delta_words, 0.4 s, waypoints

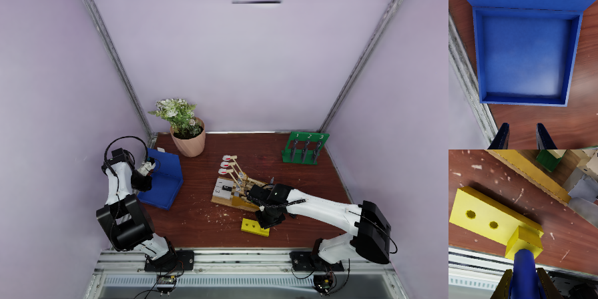R 172 792 249, 1 100 -2, 95 -1 31, 23. L -369 742 401, 6 98 19, 95 0 -30, 24. Camera 884, -1 77 64, 100 1 0

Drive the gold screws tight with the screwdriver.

R right 7 near 6 tipright 1 close 11 L right 0 tipnear 1
